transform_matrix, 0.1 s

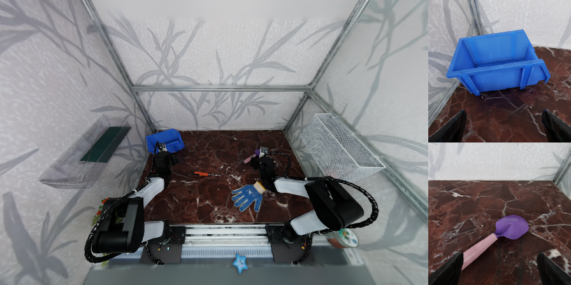R 400 -238 97, 90 -15 -40, -14 -99 7, 84. L 395 356 139, 85 31 -42, 32 -95 -6, 83. Camera -45 62 789, 64 0 -77, -1 -100 0
right matrix: 0.408 -0.137 0.903 0.400 0.011 -0.988 -0.155 -0.238 0.913 0.074 -0.402 0.097; gripper: 0.084
left matrix: 0.418 0.319 0.850 0.395 0.087 -0.946 0.312 0.356 0.904 -0.057 -0.423 0.139; gripper: 0.083

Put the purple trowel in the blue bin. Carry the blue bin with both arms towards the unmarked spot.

right matrix: 0.465 -0.495 0.734 0.406 -0.264 -0.869 -0.419 -0.213 0.845 0.001 -0.535 0.085; gripper: 0.075
left matrix: 0.636 0.065 0.769 0.403 -0.058 -0.990 0.132 0.353 0.769 -0.128 -0.626 0.156; gripper: 0.075
